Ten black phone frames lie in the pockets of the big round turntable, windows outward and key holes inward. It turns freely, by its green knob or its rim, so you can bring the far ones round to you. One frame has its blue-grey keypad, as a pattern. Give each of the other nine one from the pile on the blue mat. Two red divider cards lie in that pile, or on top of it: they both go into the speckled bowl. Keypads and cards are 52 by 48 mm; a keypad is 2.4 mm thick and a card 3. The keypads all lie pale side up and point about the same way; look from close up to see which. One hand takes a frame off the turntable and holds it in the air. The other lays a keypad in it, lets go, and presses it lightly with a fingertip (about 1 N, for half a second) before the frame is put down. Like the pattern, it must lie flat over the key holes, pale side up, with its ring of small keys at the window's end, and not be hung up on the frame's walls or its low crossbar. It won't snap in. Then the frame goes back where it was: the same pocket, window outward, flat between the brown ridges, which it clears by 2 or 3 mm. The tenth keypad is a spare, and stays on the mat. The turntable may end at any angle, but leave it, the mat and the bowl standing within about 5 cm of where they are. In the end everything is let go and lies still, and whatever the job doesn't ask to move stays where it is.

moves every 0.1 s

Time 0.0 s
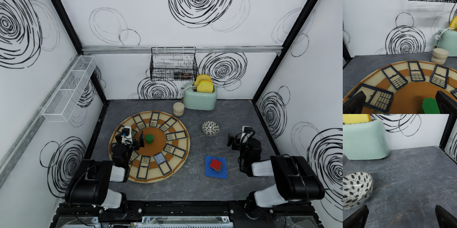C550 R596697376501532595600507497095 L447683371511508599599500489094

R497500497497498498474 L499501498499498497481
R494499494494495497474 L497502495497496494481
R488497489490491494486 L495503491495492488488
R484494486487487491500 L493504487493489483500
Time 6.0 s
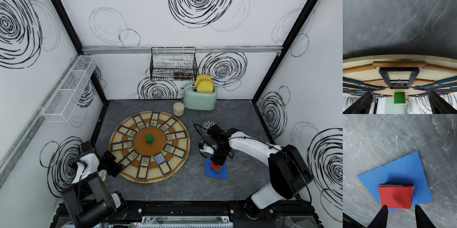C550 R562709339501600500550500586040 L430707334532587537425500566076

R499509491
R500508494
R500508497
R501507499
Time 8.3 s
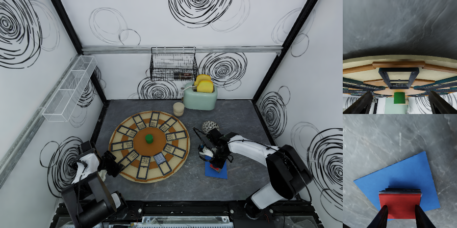C550 R561713337500600501551499586040 L430707334532587537425499566076

hold
R500496498
R500493499
R500493499
R501493499
R500493499
R500493499
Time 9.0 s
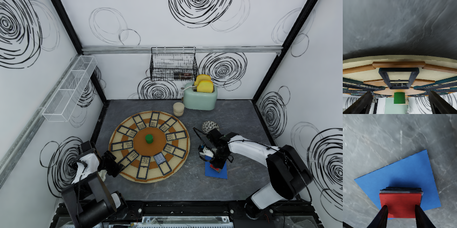C550 R562713337500600500551500586040 L430707334532587537425499566076

R499494500500499500523
R498495502500499500523
R497499504501499501513
R496502507
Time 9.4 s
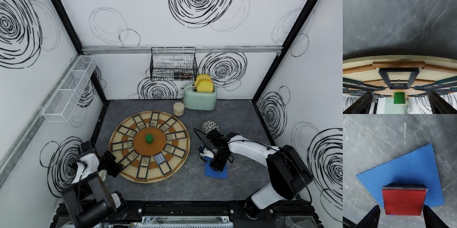C550 R563713335501600498551501586062 L430707334532587537425499566076

R496501507503500501500
R496501507503499501500
R496501507
R496501507
R496501507
R496501507
R497501506
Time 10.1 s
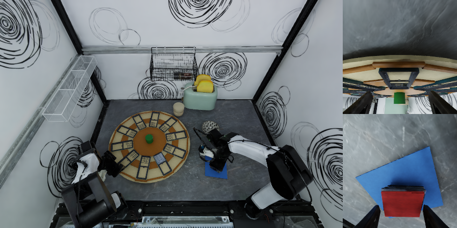C550 R562713336501600499552501586062 L430707334532587537425499566076

R498501505
R499501503
R499501502
hold
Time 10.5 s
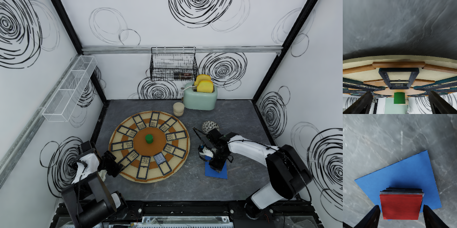C550 R561713337500600500551500586062 L430707334532587537425499566076

hold
hold
hold
R500499501500500500483 L500505499
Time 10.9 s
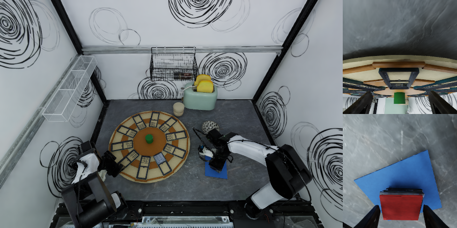C550 R561714337500600500551500586059 L430707334532587537425499566076

R500499501500500500483 L500511499
R500499501500500500490 L501515499
R500499501500500500496 L500515500
R500497500 L498511503
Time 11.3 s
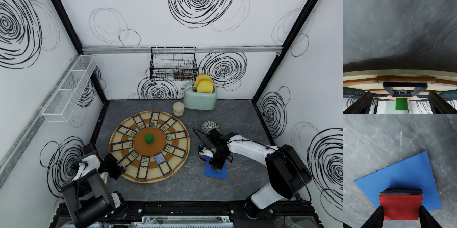C550 R561713337500600500551500586050 L431712332533588535425502566076

R500495500500500500495 L497508504
R501490499500500500505 L497505505
R501487498 L497503504
R502486498 L498501503
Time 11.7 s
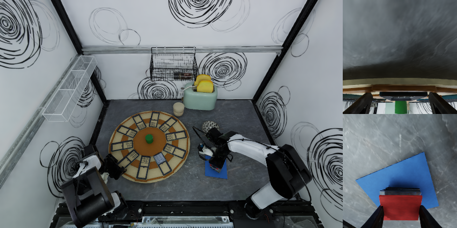C550 R561712337500600500551500586050 L431714333532588536425500566076

R502485497 L498500502
R502485497
R502485497
R502485498
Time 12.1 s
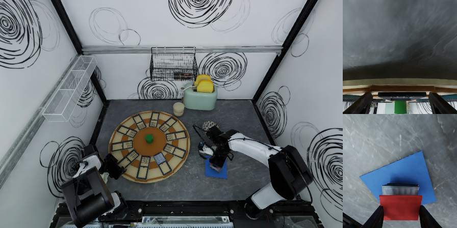C550 R561709337501600500551500586050 L430714333532587537425500566076

R502487497
R502490497
R502492497
R502494498
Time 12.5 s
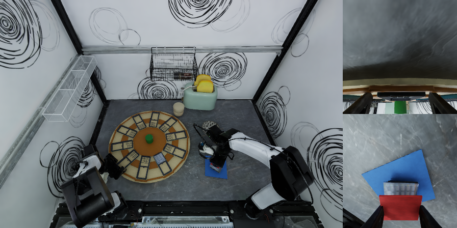C550 R561707337501600499551500586050 L430714333532587537425500566076

R501494499
R501495499
R501497500
hold
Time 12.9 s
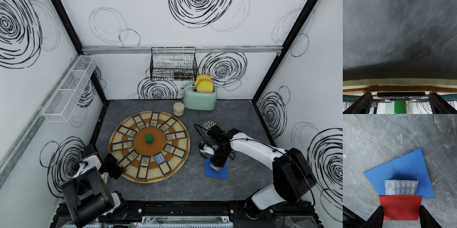C550 R561706337500600500551500586050 L430714333532587537425499566076

hold
hold
R500497510 L500500500499500500469
R500494520 L500500500499501500469
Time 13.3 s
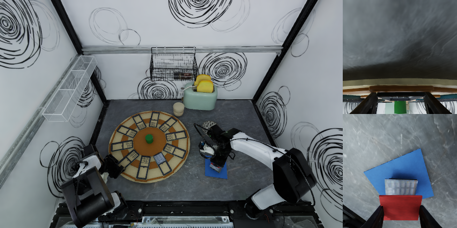C550 R561705338500600501551499586050 L430714333532587537425500566058

R499492534 L500500500499501500483
R501496540 L500499500500500500491
R503499538497500499500 L500499500500500500491
R503502537496502498500 L500495500500500500491
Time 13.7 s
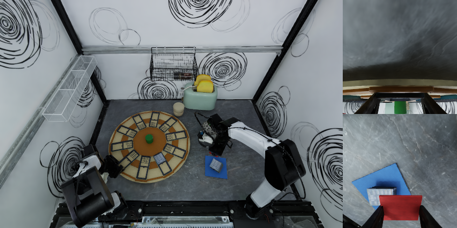C550 R560701352499600503552498585050 L430714333532587537425500566054

R503504538496504498500 L500491500
R502506537496506499500 L500488500
R504508537496507499500 L500481501
R504508537496508499500 L501475502
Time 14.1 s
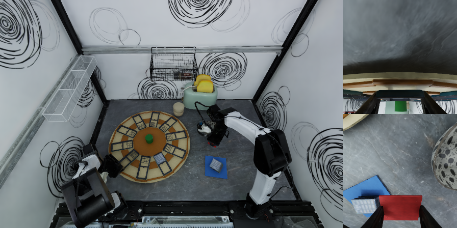C550 R560700366499600503557498582050 L430711333532588536425501566054

R503509537496508499500 L502473502
R502510537496509499500 L510476501500504500490
R503511537496509499500 L518481499499508500490
R504511535495510499500 L523485499499510499490
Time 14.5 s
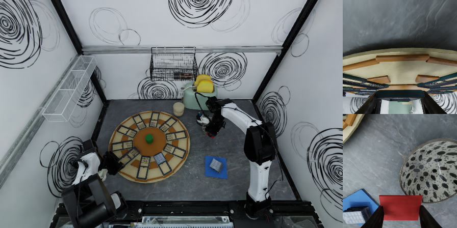C550 R560700381499600504562498579050 L433705334533588535429499570054

R504512536495510499500 L528488499499512499490
R505512535495511499500 L531491501500513500490
R505513533494511498500 L532492502500514500490
R505514518494508498500 L535493503501515500490
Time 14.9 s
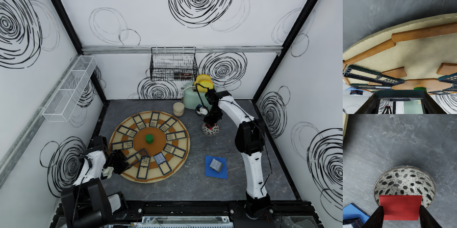C550 R559700395498600506567497574050 L443704333539588527442501581054

R505514503493506498500 L538493504501516500490
R506514490492504498500 L530493504502512500490
R504513492494503499500 L531493506502512500490
R503513497496503499500 L533494508502513500490
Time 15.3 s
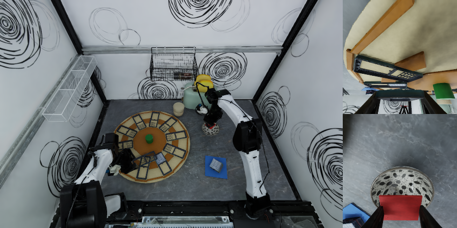C550 R560700395499600502569499573051 L455703333543588519457501590054

R502513498496503499500 L529494509502512500490
R502513498496503499500 L531494509502512500490
R502510499497502500500 L534494509503514500490
R502504500 L530494508503512500490
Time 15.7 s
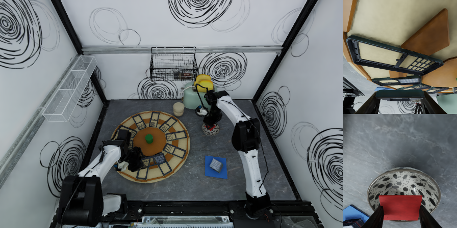C550 R561704394501600499570501571051 L465703333546588510475502597054

L533494509503513499490
R499498501 L535495509503514499490
R498498500 L531495509502512499490
R498498500 L532495509503512499490
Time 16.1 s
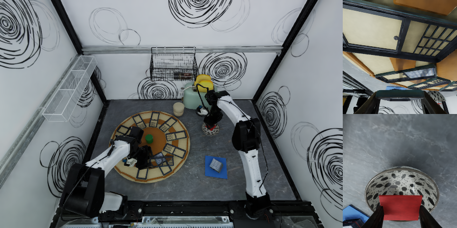C550 R561704394501600498571501571051 L475703334547588503491502600054

R498498500 L530494508503511499490
R498498500 L532494507503512499490
R498498500 L523495507502508499490
R498498500 L519495507502507499490
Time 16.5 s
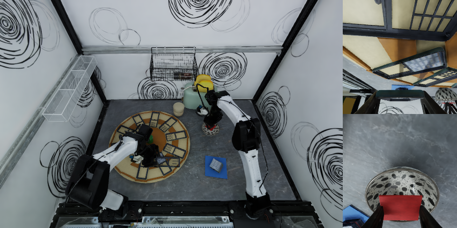C550 R561704395500600499571501571051 L483702335547588498502501600054

R499498500 L517495505502506499490
R499498500 L518495504502507499490
R499498499 L516496503502507499490
R499498500 L514496503501506499490
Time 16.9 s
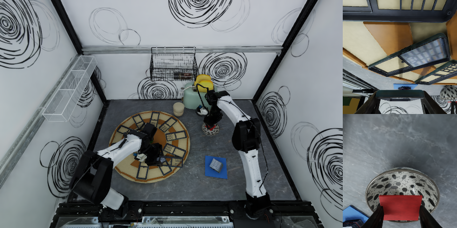C550 R561704395500600499571501570051 L487702336547588496508501600054

R500498500 L513497502501506499490
R500497501 L513496502501505499490
R500497500 L513496501501505499490
R500497500 L511496501501504499490
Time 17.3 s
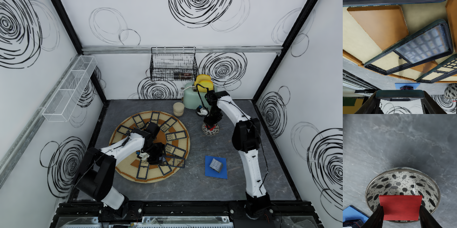C550 R561704394500600498571501570051 L490702337546588494513500599054

R500497500 L508496500500503499490
R500497500 L505497500
R500498500 L504497500
L504497500
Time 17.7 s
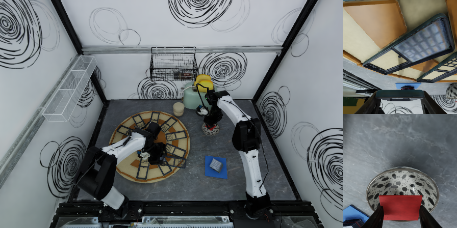C550 R561704395500600499571501571051 L491702337546588493514500599054

L504497500
L504497500
L503498499
L502499499
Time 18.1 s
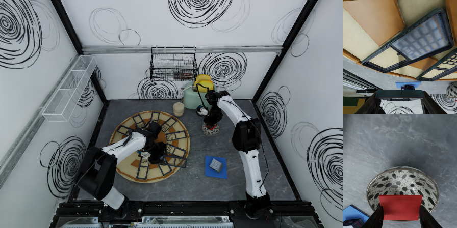C550 R561704394500600499571501571051 L492701337546588493515500599054

hold
hold
R502506498
R504512496
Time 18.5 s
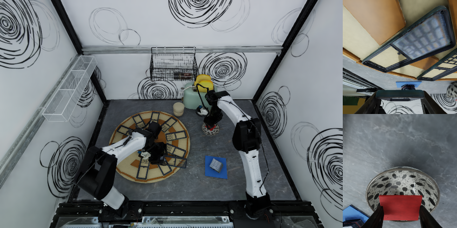C550 R561705394500600498571501570051 L492701337547588493515500599054

R503516497
R501515502
R500511506
R500509506
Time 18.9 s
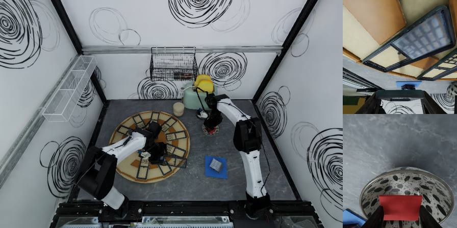C550 R562709392500600498571501570051 L492701337547588493515500599054

R500509504
R501509504
R501508503
R501507503
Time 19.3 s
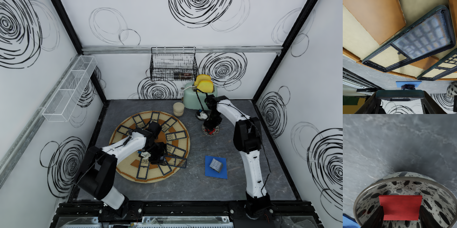C550 R562712393500600499571501570051 L492701337547588493515500599054

R501508502
R501506501
R501503502
R501501502
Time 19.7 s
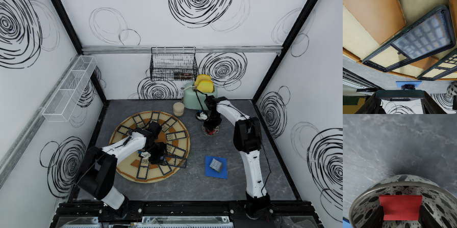C550 R562713393500600499571501570051 L492701337547588493515500599054

R501501502
R501501502
hold
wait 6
R500501501500500500514
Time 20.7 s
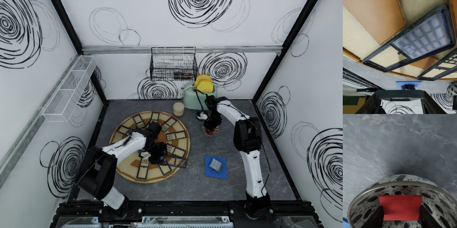C550 R562713393500600499571501571052 L492701337547588493515500599054

R500501501500500500508
hold
hold
R500502500
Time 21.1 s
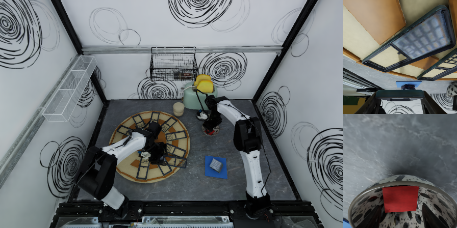C550 R562713394500600500571501571059 L492701337547588493515500599054

R500502499
R500502499
R500488499
R500474499
R500463498
R501460495
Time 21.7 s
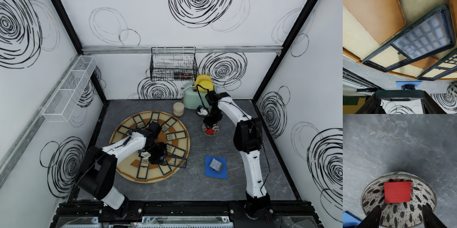C550 R561704396498600504571498571059 L492701337547588493515500599054

R503470489495500498500
R504480487494500498500
R505497476492499497506
R504507468492498497506
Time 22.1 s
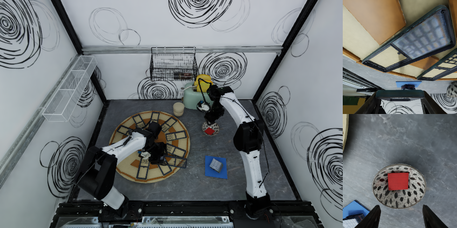C550 R561696394499600502571499571062 L492701337547588493515500599054

R503509457493497497500
R500497455499496499500
R497486466505495501500
R493485468507494502500
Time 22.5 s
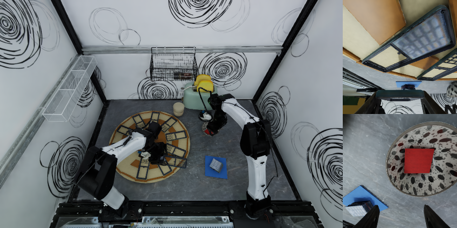C550 R564699380501600495569503572064 L492701337547588493515500599054

R492491466506494502500
R494497466504495501500
R494498464503495501500
R494496463504495501500
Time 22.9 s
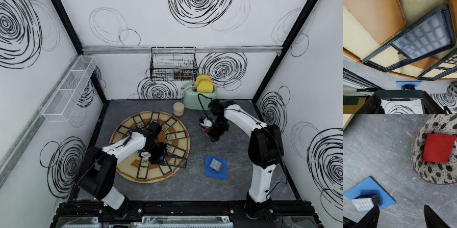C550 R563698368501600497565502576064 L492701337547588493515500599054

R495496465503495501500
R495496462503495501500
R496497461503495501500
R497499462502496500500
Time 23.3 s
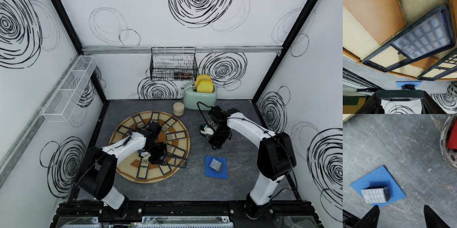C550 R562698356501600498561501579064 L492701337547588493515500599054

R497499460501496500500
R497500460502496500500
R499501462
R499509466501498500500
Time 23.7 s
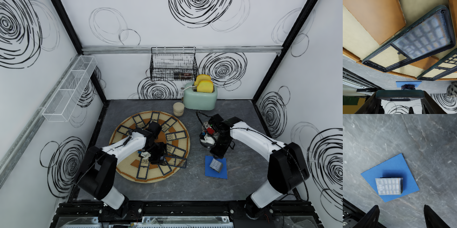C550 R562697344500600499556501583064 L492701337547588493515500599054

R499515473
R500521476500500500500
R499515484
R498513493
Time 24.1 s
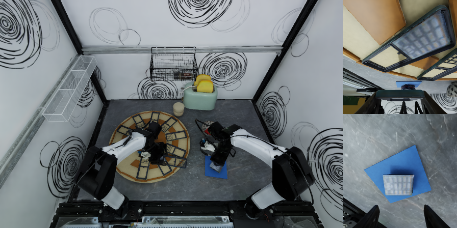C550 R562703338501600498555501583064 L492701337547588493515500599054

R497512497503501501500
R498514496
R499514495
R499512496
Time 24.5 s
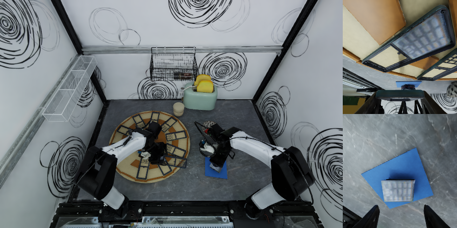C550 R562706338500600500555500583064 L492701337547588493515500599054

R499512496
R500512496
R500514495
R501513494
